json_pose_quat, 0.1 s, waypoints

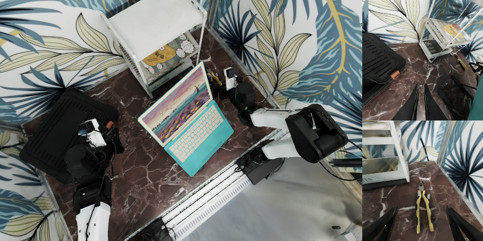R 382 -364 99, 90 -21 -38, -21 -98 5, 94. L 408 148 207, 69 -52 -51, -40 -85 33, 8. Camera 177 24 814, 20 -16 -97, -56 -83 2
{"right": {"position": [0.382, -0.364, 0.099], "rotation": [0.077, 0.827, -0.074, 0.552], "gripper": 0.094}, "left": {"position": [0.408, 0.148, 0.207], "rotation": [0.246, 0.862, -0.110, 0.429], "gripper": 0.008}}

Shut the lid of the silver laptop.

{"left": {"position": [0.402, 0.116, 0.221], "rotation": [0.323, 0.865, -0.127, 0.361], "gripper": 0.000}}
